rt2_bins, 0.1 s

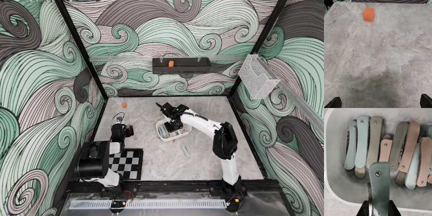R 329 -4 114, 19 9 -98, 43 -90 0, 22. L 379 332 63, 85 9 -52, 11 -99 1, 93. Camera -125 58 876, 64 0 -76, -1 -100 -1

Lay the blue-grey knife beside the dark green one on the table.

0 128 128 128 128 128 128 255 128 128 128 128 128 128 0
